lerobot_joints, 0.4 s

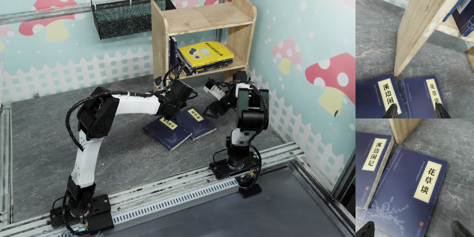R joints -26 60 33 -36 -40 -50, 250 -305 112, 59 43 -68, 57 -82 -3, 79. L joints -71 110 83 -14 -43 -59, 275 -132 184, 83 -27 -48, -6 -91 40, 36. Camera -726 236 1018, 70 -28 -66, -36 -93 1
{"right_j1.pos": -26.0, "right_j2.pos": 60.3, "right_j3.pos": 32.7, "right_j4.pos": -35.8, "right_j5.pos": -40.2, "right_j6.pos": -49.9, "right_grip.pos": 86, "left_j1.pos": -71.4, "left_j2.pos": 110.3, "left_j3.pos": 83.3, "left_j4.pos": -14.2, "left_j5.pos": -43.3, "left_j6.pos": -58.9, "left_grip.pos": 39}

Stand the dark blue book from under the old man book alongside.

{"right_j1.pos": -22.4, "right_j2.pos": 64.1, "right_j3.pos": 31.5, "right_j4.pos": -40.1, "right_j5.pos": -51.9, "right_j6.pos": -63.8, "right_grip.pos": 100, "left_j1.pos": -67.0, "left_j2.pos": 100.9, "left_j3.pos": 72.4, "left_j4.pos": -23.3, "left_j5.pos": -23.1, "left_j6.pos": -73.5, "left_grip.pos": 40}
